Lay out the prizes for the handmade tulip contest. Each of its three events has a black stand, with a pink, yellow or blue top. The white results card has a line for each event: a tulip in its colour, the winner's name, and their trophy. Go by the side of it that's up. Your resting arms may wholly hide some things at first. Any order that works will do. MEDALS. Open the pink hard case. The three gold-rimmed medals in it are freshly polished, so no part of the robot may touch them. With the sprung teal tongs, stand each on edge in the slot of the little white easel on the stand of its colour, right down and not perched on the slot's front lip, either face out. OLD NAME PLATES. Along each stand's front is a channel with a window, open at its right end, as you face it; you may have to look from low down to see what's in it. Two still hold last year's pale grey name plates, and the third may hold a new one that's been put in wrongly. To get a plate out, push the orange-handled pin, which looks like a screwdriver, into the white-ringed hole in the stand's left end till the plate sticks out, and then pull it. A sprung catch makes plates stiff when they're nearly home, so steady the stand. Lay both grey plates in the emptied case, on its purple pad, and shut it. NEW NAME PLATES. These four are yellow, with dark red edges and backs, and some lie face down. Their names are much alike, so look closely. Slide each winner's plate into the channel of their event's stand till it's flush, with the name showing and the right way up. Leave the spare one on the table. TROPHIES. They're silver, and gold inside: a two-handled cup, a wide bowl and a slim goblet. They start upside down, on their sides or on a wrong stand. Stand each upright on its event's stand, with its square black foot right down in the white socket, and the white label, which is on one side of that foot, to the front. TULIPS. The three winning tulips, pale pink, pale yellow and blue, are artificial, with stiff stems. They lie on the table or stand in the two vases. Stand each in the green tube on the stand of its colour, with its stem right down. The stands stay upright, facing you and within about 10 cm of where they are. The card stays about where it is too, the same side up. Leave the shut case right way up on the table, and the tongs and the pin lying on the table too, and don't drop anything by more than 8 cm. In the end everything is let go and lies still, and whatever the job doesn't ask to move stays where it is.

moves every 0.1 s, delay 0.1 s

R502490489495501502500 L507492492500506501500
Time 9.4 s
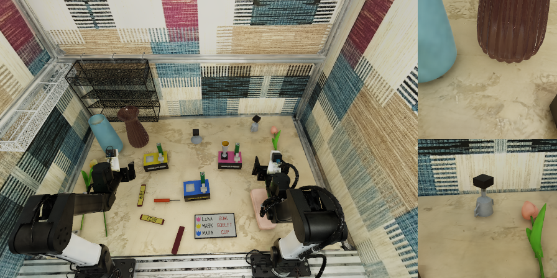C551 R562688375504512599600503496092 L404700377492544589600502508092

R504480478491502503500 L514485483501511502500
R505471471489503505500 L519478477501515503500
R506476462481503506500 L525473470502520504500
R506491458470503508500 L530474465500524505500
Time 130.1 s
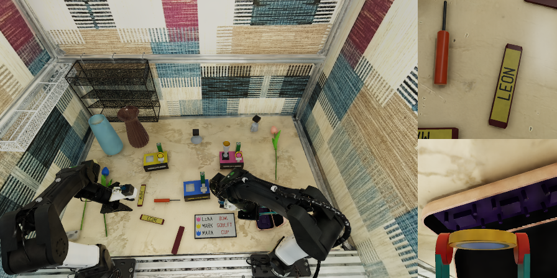C551 R545699322549587506520482596044 L427697327563577500501499400036

R468492511515517519500
R467492511516517520500
R466491513516518520500
R466490514516518521500
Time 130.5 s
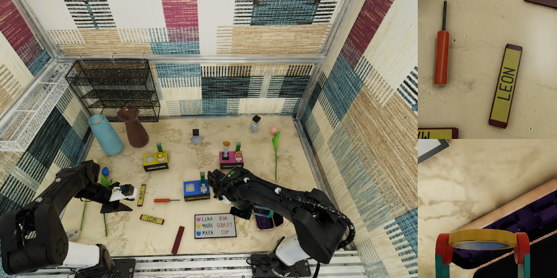C551 R537699324535593510539476589044 L427697327563577500501499400036

R465490515517518521500
R464489515517518521500
R463489515517518521500
R464489516517518522500
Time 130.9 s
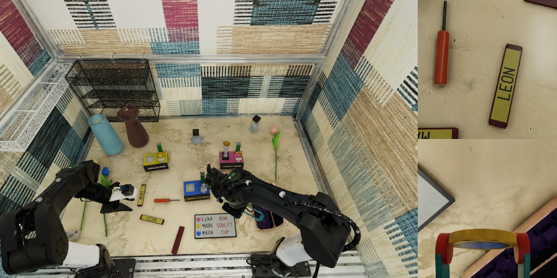C551 R528698326520596518560473575044 L427697327563577500501499400036

R464488517518519522500
R465487517518519522500
R465489516518519522500
R467490516517519521500
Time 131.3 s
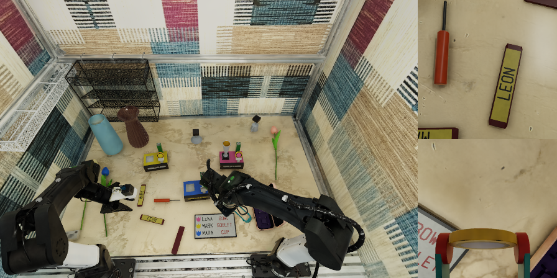C551 R520697329508596527575476562044 L427697327563577500501499400036

R468489517518520521500
R468487519519520521500
R468486521520521522500
R468485521520521522500
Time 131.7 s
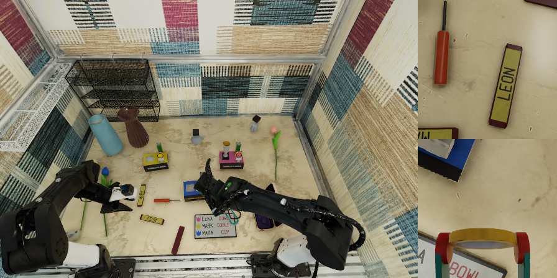C551 R511697331498593537588483545044 L427697327563577500501499400036

R468484522520521522500
R468483522520521522500
R469485522520521521500
R471487521519521520500
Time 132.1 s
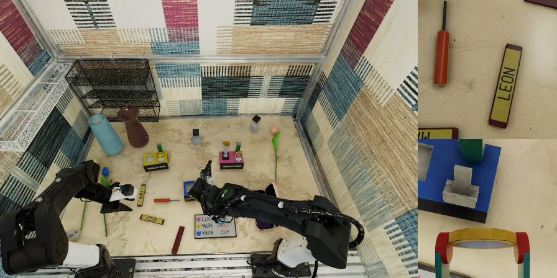C551 R502695333490585551596495528044 L427697327563577500501499400036

R479488518515517515500
R484491519514514513500
R487493519512512511500
R488495517511509509500
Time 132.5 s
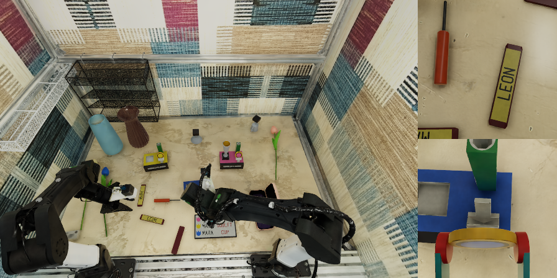C551 R497695336488579560599505514044 L427697327563577500501499400036

R490497515510506507500
R493497514509504505500
R495498514508503504500
R496498514507503503500
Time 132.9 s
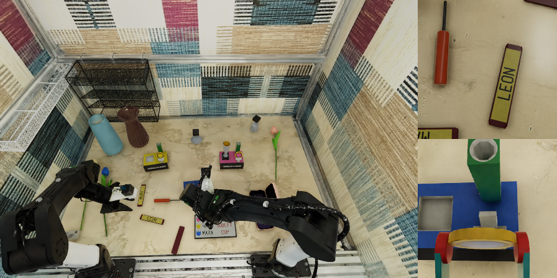C551 R495697338487577563599509510044 L427697327563577500501499400036

R497499515507503502500
R497498514507503502500
R498496513507503502500
R499494511507502502500
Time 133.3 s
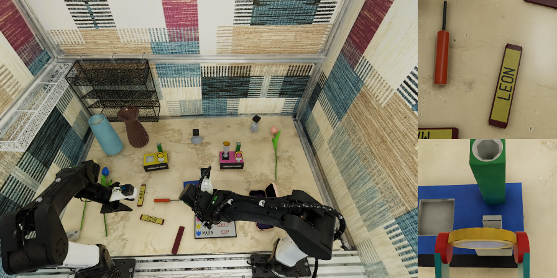C551 R494699339486576563599510510044 L427697327563577500501499400036

R499492511507502501500
R499492510506502501500
R499492509506502501500
R499494507504501501500
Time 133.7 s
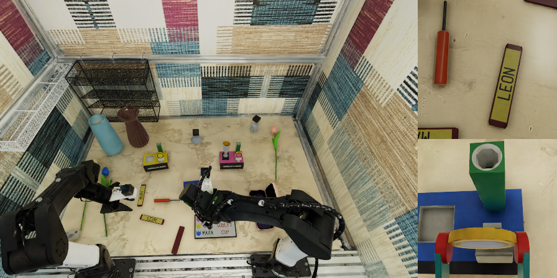C551 R494698341486574566599511509044 L427697327563577500501499400036

R499496504
R500498502
hold
hold
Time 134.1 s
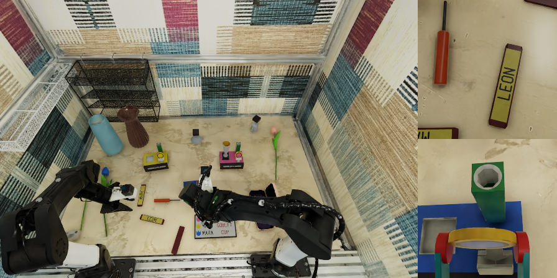C551 R494697342486572568599511508044 L427697327563577500501499400036

hold
R500501498
R500501496500501501500
R500501497
R501501497
R501500498
R500500498
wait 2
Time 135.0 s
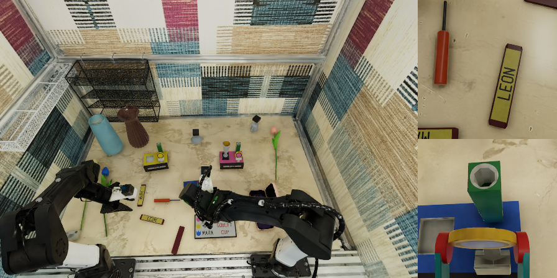C551 R494697342487572568599511508044 L427697327563577500501499400036

hold
R500500498
hold
hold
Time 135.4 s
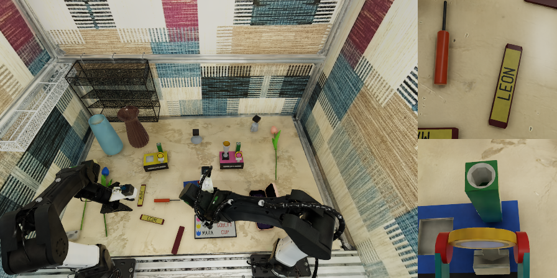C551 R494697342487572568599511507044 L427697327563577500501499400036

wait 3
R500504500499500499500
R501509500499500497500
R501509500499500497500
R501513500498500496500
R501515499498500495500
R502515499498500495500
